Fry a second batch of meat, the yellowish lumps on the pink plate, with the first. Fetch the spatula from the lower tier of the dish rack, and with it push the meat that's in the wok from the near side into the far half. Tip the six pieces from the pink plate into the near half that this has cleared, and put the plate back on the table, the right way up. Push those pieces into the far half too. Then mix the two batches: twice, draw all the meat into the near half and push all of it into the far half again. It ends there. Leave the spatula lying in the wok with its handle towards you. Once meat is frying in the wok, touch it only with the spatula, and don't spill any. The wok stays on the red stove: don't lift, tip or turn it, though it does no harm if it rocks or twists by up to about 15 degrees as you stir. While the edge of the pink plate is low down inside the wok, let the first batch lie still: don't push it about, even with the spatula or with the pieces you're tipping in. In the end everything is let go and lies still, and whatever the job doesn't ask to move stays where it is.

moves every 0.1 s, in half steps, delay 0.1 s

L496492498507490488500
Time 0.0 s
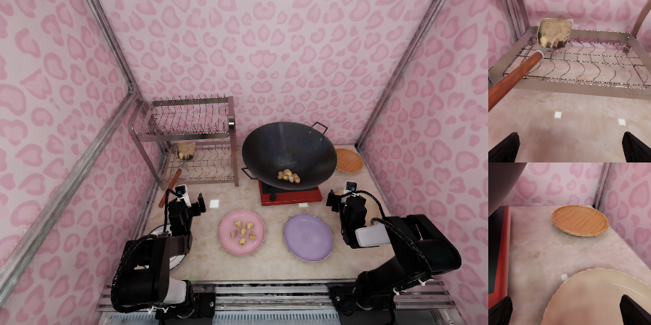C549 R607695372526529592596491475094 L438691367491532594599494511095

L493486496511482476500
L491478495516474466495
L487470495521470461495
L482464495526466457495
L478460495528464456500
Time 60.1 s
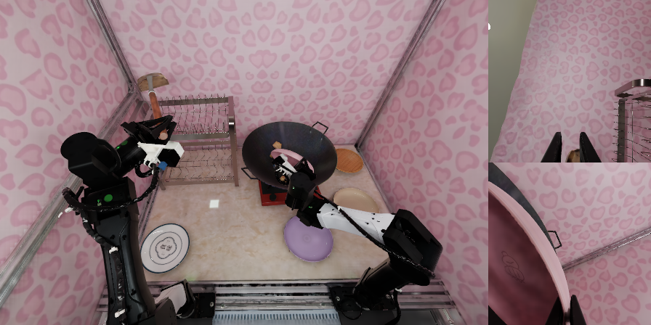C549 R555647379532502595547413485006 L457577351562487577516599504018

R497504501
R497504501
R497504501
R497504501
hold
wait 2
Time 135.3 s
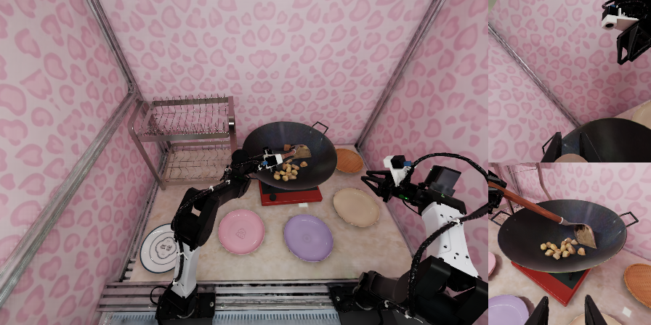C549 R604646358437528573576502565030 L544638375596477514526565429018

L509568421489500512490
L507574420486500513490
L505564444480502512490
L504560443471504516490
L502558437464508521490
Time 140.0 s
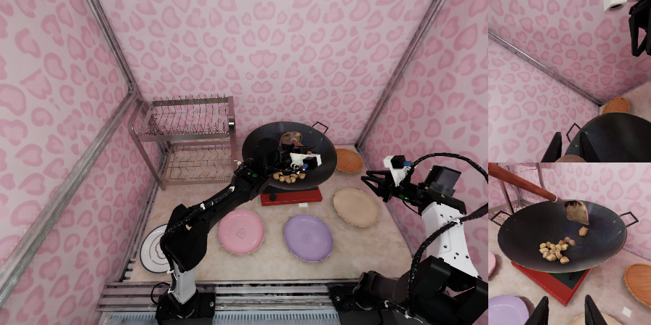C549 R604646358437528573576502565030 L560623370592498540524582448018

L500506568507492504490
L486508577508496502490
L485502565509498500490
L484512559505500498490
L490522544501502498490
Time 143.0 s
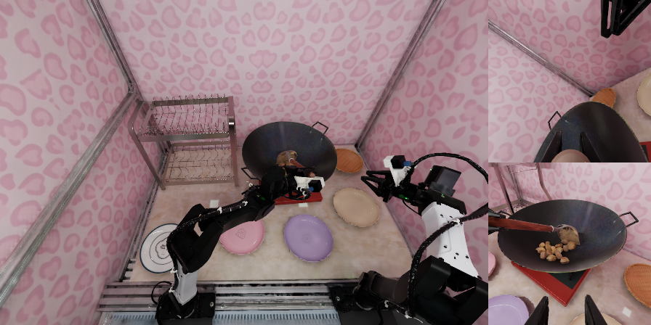C549 R604646358437528573576502565030 L564645363588499548530579447018

L507542399454506505490
L503546406455508508490
L503550415455512508490
L497542446456512510490
L495532468457514513490
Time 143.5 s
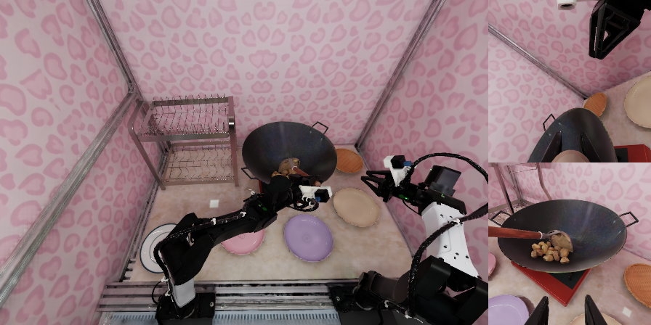C549 R604646358437528573576502565030 L565642352588500548531577444018

L493508496457514513490
L489482521459514512490
L486464526469510511490
L489458524484510509490
L491472516501508510490
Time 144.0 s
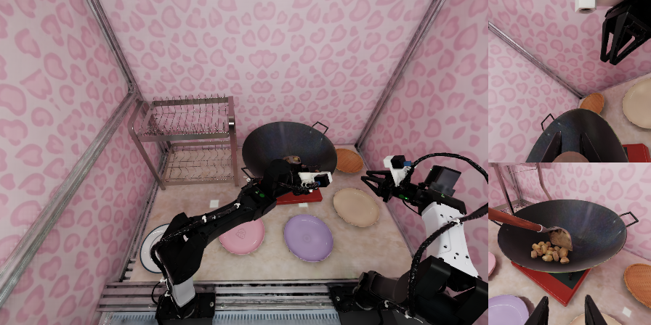C549 R604646358437528573576502565030 L564633356589507546527572436018

L490482515516508509490
L491502513519508510490
L492508514519508510490
L493506512517506507490
L493502508514506503490
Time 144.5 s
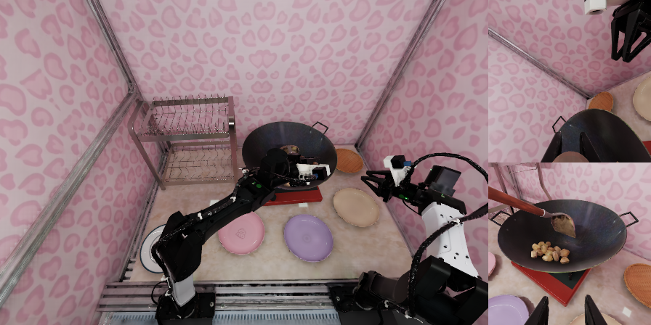C549 R604646358437528573576502565030 L562629360589507544522578442018

L493498505511504501490
L496496503507504499490
L497496501505504498490
hold
L498496499
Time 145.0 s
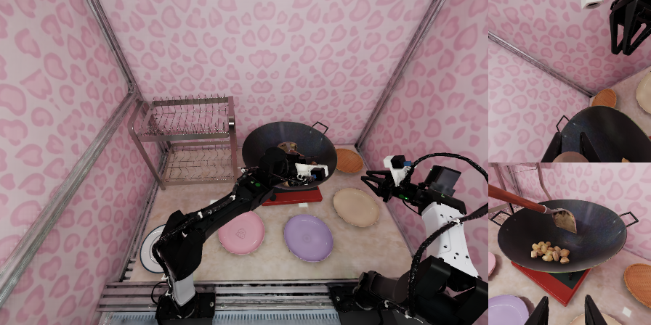C549 R604646358437528573576502565030 L561629361590507544520581445018

hold
L497496501
hold
hold
hold
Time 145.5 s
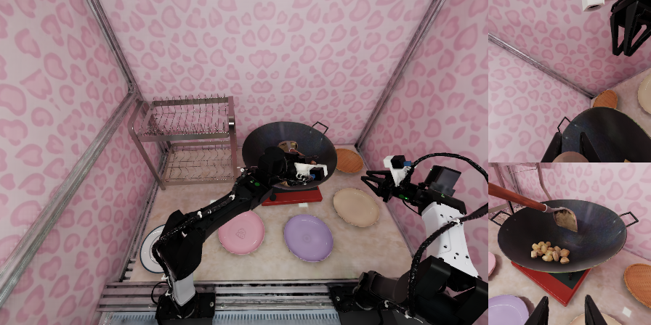C549 R604646358437528573576502565030 L561628361590506543520582446018

L501506498
L501508498
L500510500
L500510500
L500512500
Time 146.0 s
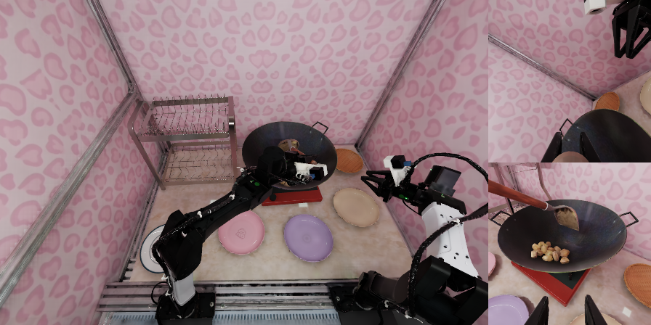C549 R604646358437528573576502565030 L561628361590504542521582447018

L500510500
L500506500
hold
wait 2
L503500470505498496490
L505498441509496491490
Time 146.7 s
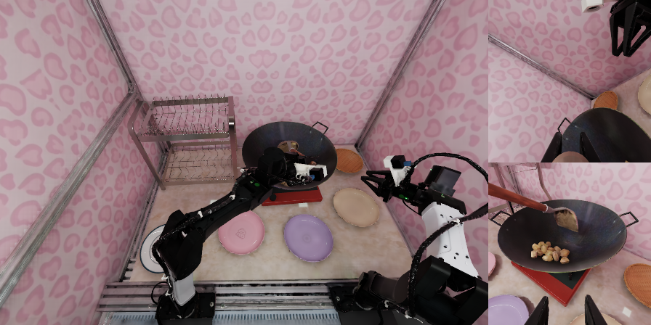C549 R604646358437528573576502565030 L561629361590505542520582446018

L502492417514494487490
L501462398519492481490
L492422398527490471490
L484402407530486466490
L479408416525486470490
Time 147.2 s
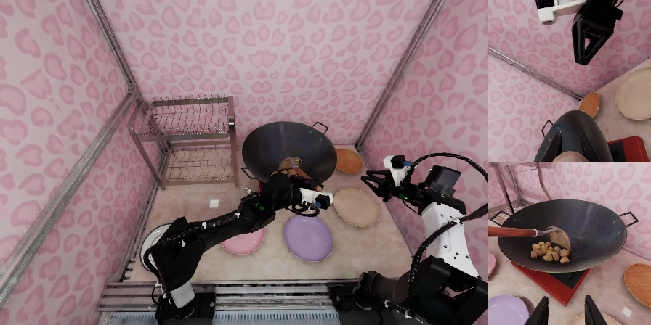C549 R604646358437528573576502565030 L564640344591506542519583447018

L482428420517488477490
L485448419509490484490
L484456441505492487490
L482438436497494489490
L478418427489494492490
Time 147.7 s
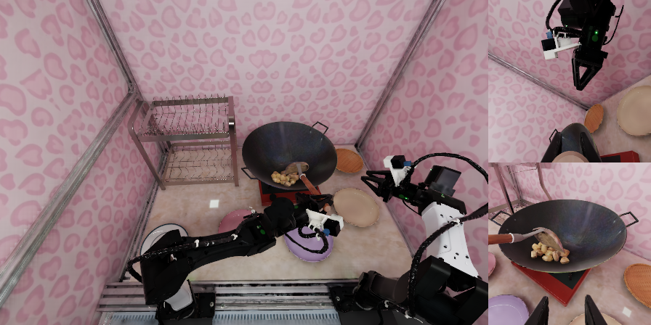C549 R604646358437528573576502565030 L566636327590497543525584453018

L473390415484498487490
L473372406481502485490
L473386440480504482490
L472414476477502483490
L473462508479500489490
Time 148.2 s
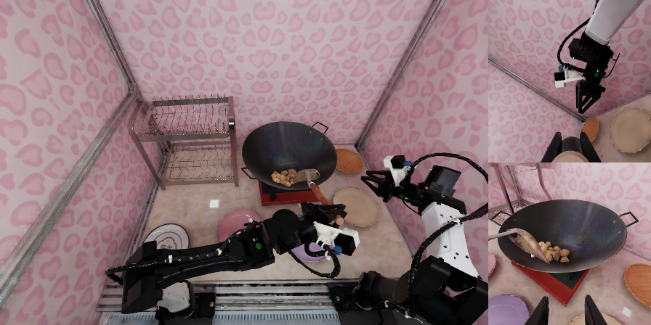C549 R604646358437528573576502565030 L564620311592493539530579446018

L478494524481498494490
L482506520484498496490
L485510510488500498490
L492518498490502497490
L493516496493504496490
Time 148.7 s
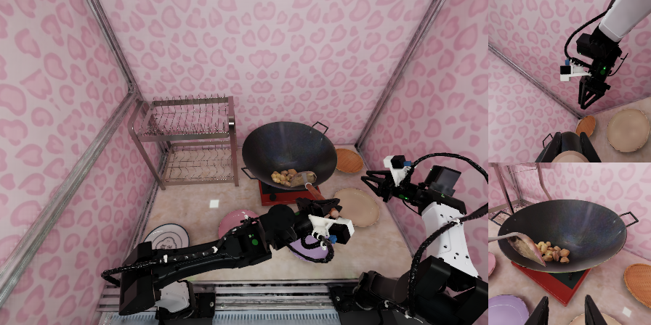C549 R604646358437528573576502565030 L562621315590494543533574441018

L495522497494504494490
L497532496493504496490
L504544502492504498490
L509556509490506501490
L514566525491506504490
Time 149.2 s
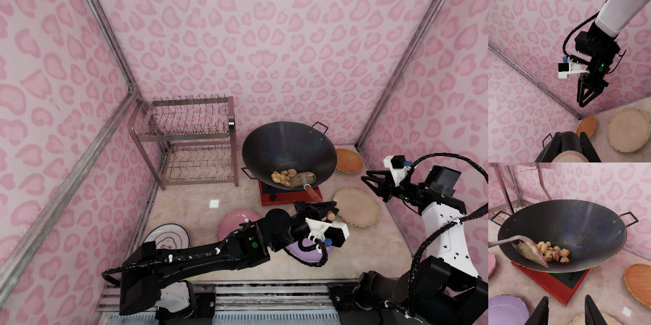C549 R604646358437528573576502565030 L561624315590491542534574442018

L514576537493506505490
L510580544495504504490
L506580544498504504490
L503584545499504506490
L500588546501502510490
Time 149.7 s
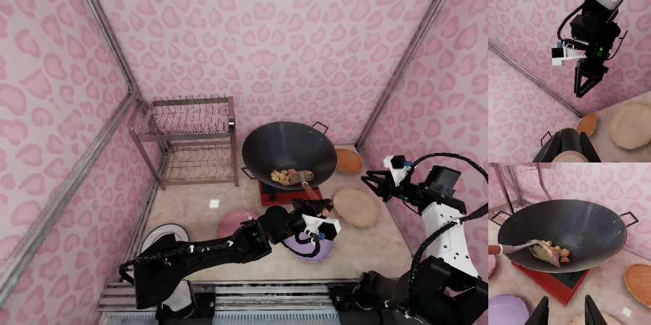C549 R604646358437528573576502565030 L563635324590489541534576445018

L501592548500502516490
L502596551501500519490
L504596556501498523490
L503594558501498523490
L499586561501496523490
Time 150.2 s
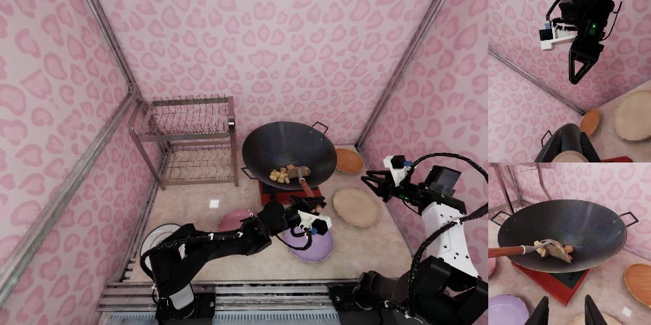C549 R604646358437528573576502565030 L563646333591490539530581450018

L496576566502496522490
L495566568501498519490
L492562573499496518490
L487554584491496516490
L483548591485496515490
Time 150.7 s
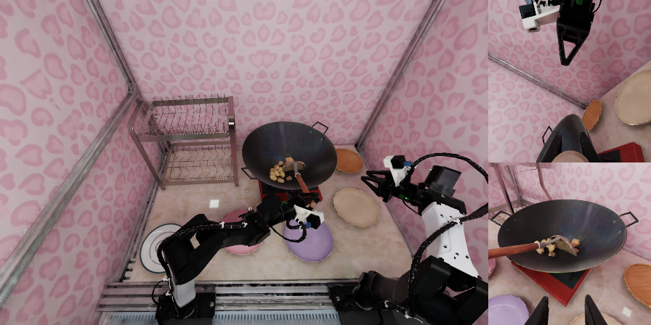C549 R604646358437528573576502565030 L563654342593493537524586455018

L482530601477494513490
L479516607471494512490
L481508599469494511490
L483498586476492507490
L479496589485486506490
